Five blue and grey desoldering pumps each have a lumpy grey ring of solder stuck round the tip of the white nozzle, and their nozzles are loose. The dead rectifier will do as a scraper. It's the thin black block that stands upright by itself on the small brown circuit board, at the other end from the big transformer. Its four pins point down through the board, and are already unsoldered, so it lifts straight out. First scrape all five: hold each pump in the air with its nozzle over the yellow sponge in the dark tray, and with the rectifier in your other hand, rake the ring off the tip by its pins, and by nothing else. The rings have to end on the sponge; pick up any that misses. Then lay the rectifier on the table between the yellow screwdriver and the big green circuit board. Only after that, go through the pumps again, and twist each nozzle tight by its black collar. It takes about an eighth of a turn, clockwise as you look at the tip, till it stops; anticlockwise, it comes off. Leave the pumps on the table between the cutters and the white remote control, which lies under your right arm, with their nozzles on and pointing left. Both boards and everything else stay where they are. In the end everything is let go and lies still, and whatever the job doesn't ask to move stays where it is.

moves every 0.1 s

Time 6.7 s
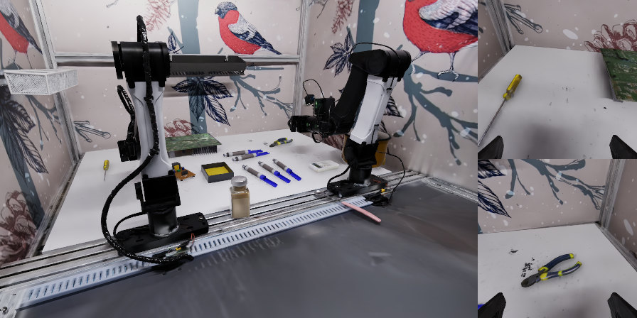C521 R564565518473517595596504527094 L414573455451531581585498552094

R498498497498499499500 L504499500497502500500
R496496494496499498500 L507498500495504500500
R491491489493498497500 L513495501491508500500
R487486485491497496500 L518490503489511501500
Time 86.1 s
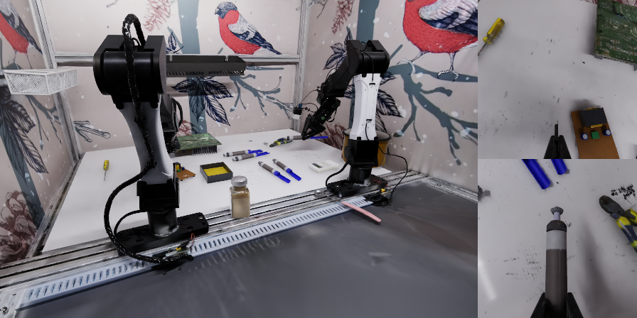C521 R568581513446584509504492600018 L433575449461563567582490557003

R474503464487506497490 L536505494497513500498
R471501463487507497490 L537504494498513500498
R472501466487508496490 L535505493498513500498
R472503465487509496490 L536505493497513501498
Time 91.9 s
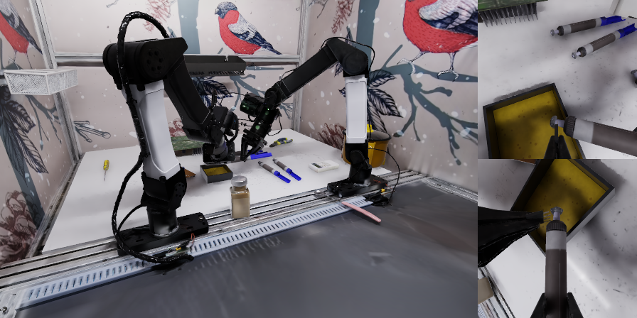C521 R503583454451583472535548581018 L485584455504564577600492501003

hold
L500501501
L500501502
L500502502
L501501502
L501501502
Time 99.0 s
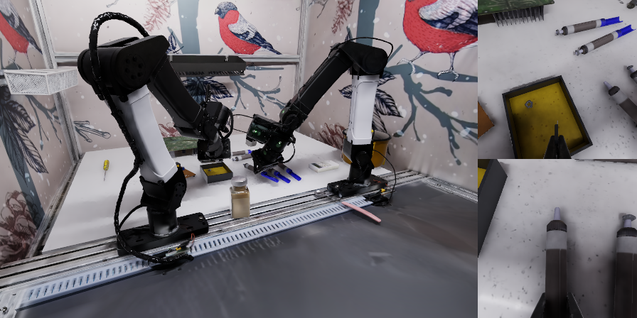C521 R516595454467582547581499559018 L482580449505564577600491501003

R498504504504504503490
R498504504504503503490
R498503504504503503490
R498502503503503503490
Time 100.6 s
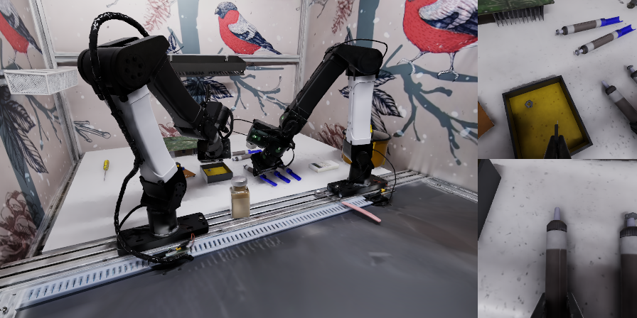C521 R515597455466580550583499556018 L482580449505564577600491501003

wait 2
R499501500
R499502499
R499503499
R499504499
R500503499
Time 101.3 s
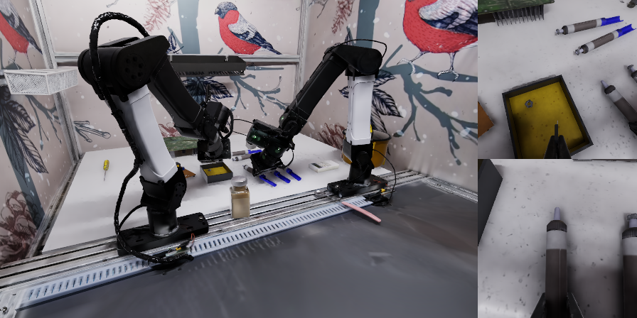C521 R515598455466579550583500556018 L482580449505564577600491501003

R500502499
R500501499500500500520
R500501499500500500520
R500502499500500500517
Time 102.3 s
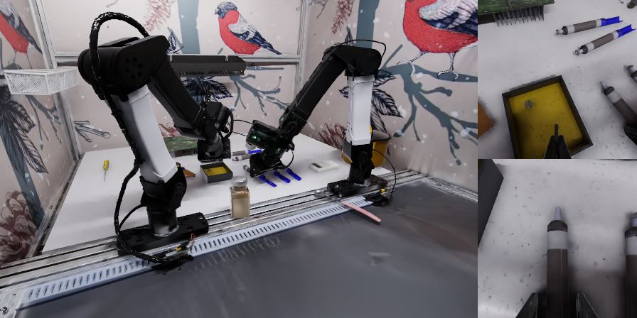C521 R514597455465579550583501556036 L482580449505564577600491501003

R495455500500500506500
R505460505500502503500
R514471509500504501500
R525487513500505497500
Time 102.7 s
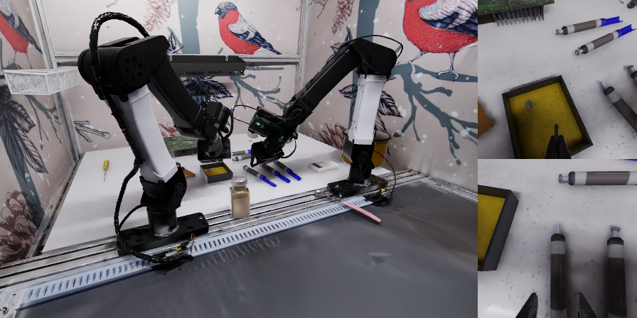C521 R515587455462577551583504555036 L482580449505564577600491501003

R530496514500506496500
R531499515500506496500
R525498512500505497500
R518497510500504499500
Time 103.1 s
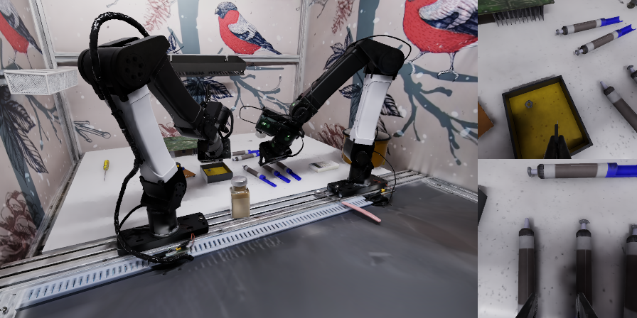C521 R523588458468579552586500551036 L482580449505564577600491501003

R514498509
R512500508
R510499507500501500500
R506497506
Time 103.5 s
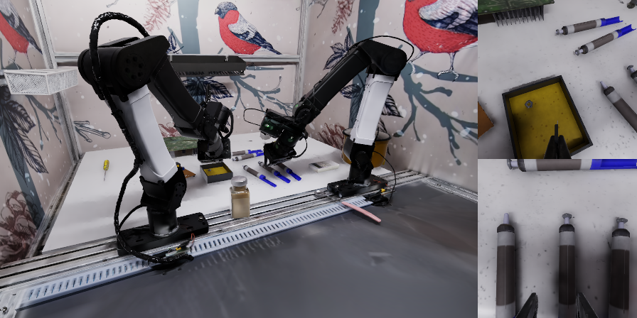C521 R528590460472580553587498549036 L482580449505564577600491501003

R505496506500501502500
R505497506
R503496505
R500495504
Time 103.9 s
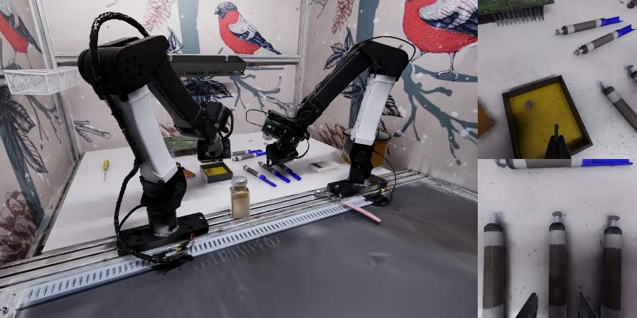C521 R530591461473580554588498547036 L482580449505564577600491501003

R498493503
R497493502
R498493502
R498493502
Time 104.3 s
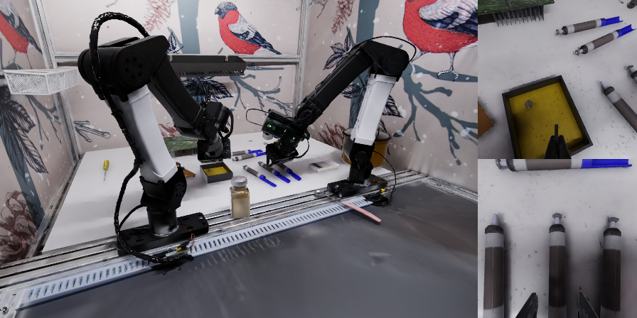C521 R530590462472579554588499547036 L482580449505564577600491501003

R498495501
R498498500
hold
hold
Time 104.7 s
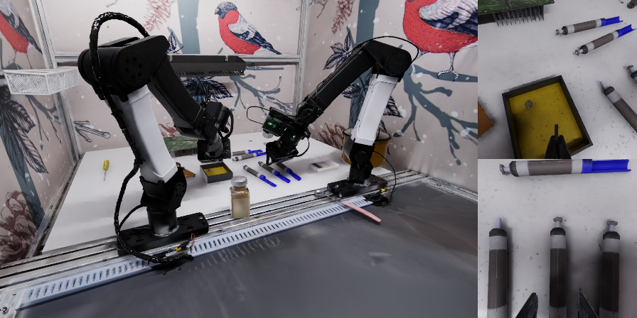C521 R529590462471579554588500548036 L482580449505564577600491501003

hold
R499503501
R500507503
R500512503
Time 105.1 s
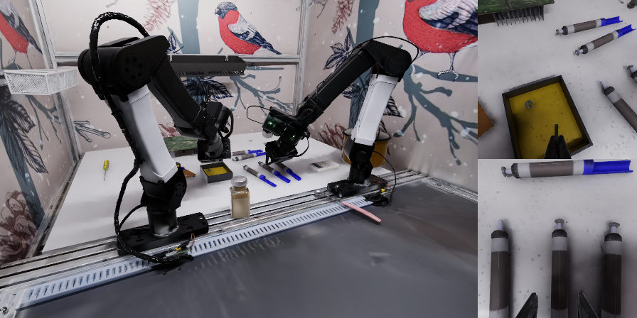C521 R529590462470579554588501548036 L482580449505564577600491501003

R502517503
R501518502
R501515501
R499512501
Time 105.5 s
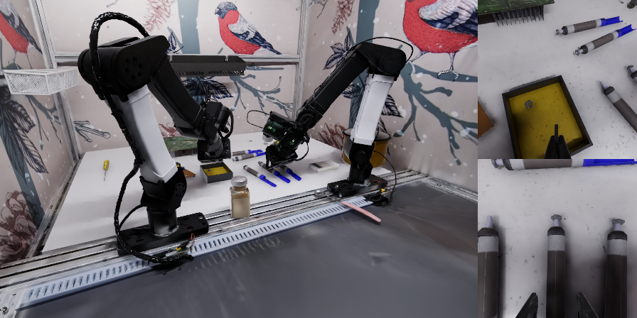C521 R529594463470579553588501548036 L482580449505564577600491501003

R500512500
R501514500
R502515500
R501511500
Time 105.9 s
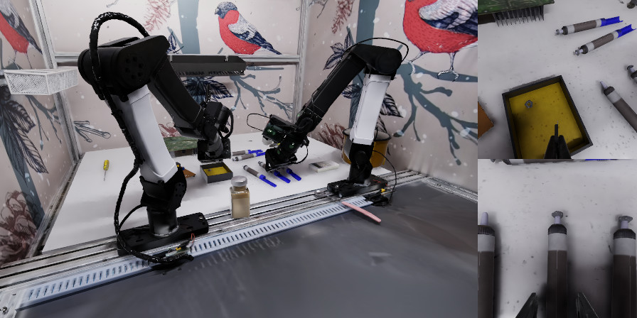C521 R529596463470579553588501548036 L482580449505564577600491501003

R501508500
R501505500
R502505500
R503506500
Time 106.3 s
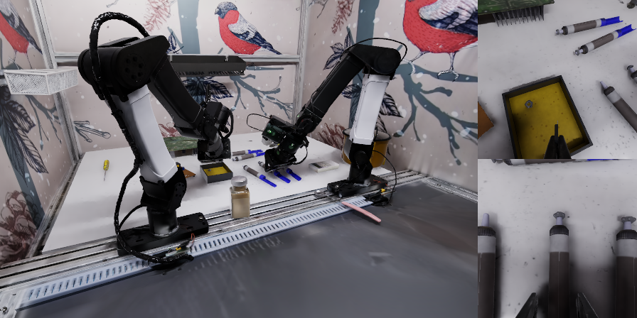C521 R529597463469579554588502548036 L482580449505564577600491501003

R503506500
R503505500
R503504500
R501502500
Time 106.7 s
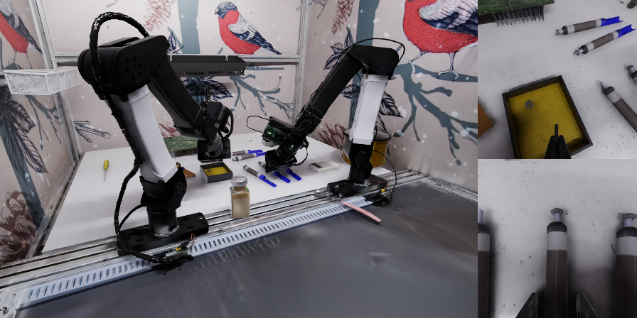C521 R529598463470579553588500548036 L482580449505564577600491501003

hold
hold
hold
hold
R500500500500501500464
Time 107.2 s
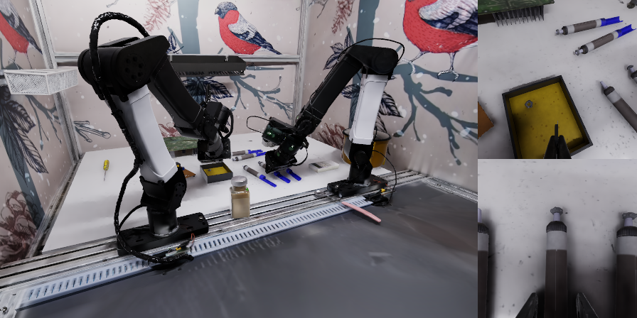C521 R529598463470579553588500548027 L482580449505564577600491501003

R500500500500501499464
R501500500500501499484
R501500500500501499484
R501500500500501499484
R498493500500501502490
R495486501501501505490
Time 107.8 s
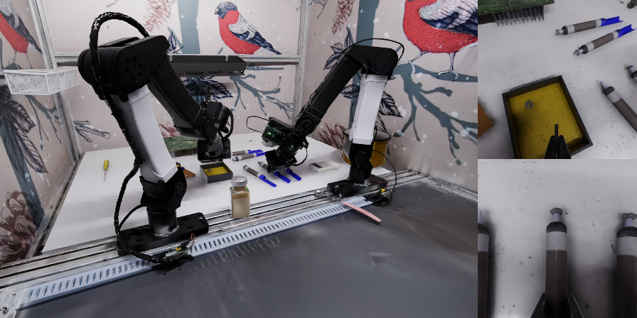C521 R529598463471579553588500548018 L482580449505564577600491501003

R495479501501500505490
R494471501501500505490
R489463500498497506490
R485459499496495506490
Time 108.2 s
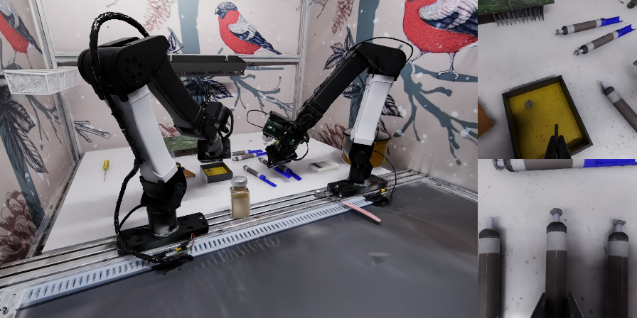C521 R528592463469579553587502548018 L482580449505564577600491501003

R489470499496495505490
R494482499498496502490
R498492498499497501490
R497493499500497502490
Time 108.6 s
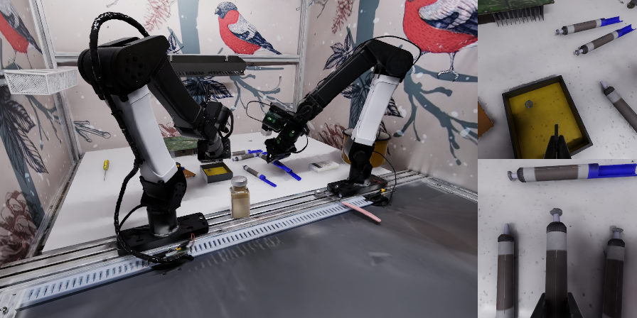C521 R528588463468580550586504550018 L482580449505564577600491501003

R494491500500498503490
R493491500500498504490
R493491501500499504490
R494491501501499504490
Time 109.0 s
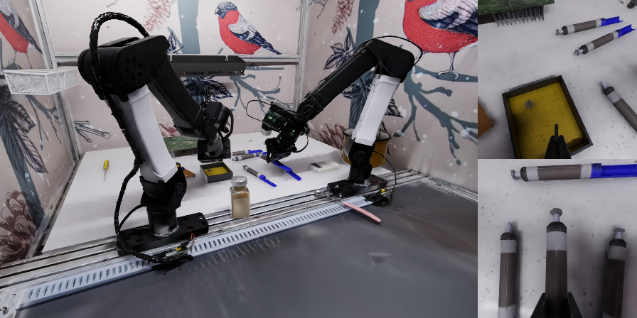C521 R527587463466580549585504552018 L482580449505564577600491501003

R495493501501500503490
R496496501
R497498501
R498499501
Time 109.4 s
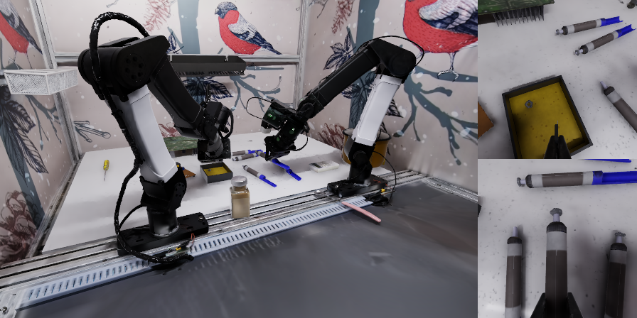C521 R526586463465580549585506552018 L482580449505564577600491501003

hold
hold
hold
R498500499498498500490
R495499498496495500490
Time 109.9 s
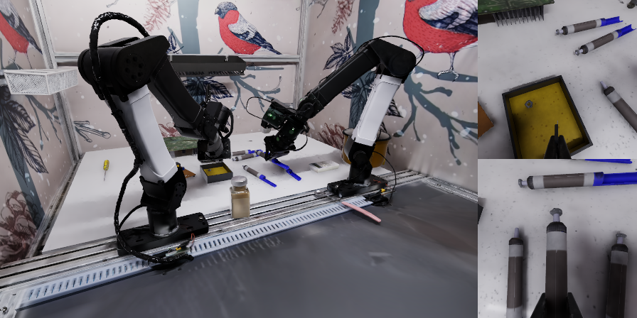C521 R526585463464580549585507552018 L482580449505564577600491501003

R490498496492490501490
R487496494489485501490
R484495491486481501490
R482495488484478501490
